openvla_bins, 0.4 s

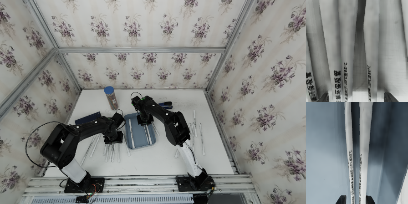R -50 160 923, 0 64 76, 97 -18 16, 19. L -244 266 881, -1 64 77, 100 -6 6, 57. Camera 861, 1 -65 -76

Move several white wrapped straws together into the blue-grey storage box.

130 121 119 128 127 129 57 128 127 127 128 128 128 62
